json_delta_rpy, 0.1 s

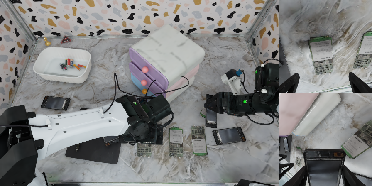R 288 -250 119, 29 54 -79, 13 -84 -53, 57. L 186 -5 61, 4 -12 -99, -6 -99 12, 89. Camera 7 -5 697, 50 3 -87, 3 -100 -2

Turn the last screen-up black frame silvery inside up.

{"right": {"position": {"x": 10.6, "y": -22.7, "z": -9.0}, "rotation": {"roll": -4.7, "pitch": 3.2, "yaw": -3.7}, "grip": 0.18}, "left": {"position": {"x": 2.8, "y": -4.4, "z": -8.3}, "rotation": {"roll": -0.4, "pitch": -0.4, "yaw": 0.3}, "grip": 0.99}}
